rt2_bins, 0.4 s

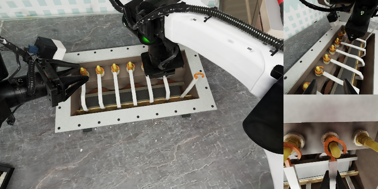R 383 -72 91, 7 -18 -98, 8 -98 18, 9. L 360 156 164, 48 -78 -39, -85 -53 1, 41. Camera 102 23 565, 42 -5 -91, -9 -100 1

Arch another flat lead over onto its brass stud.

0 128 126 128 127 128 128 255 128 128 128 128 128 128 139
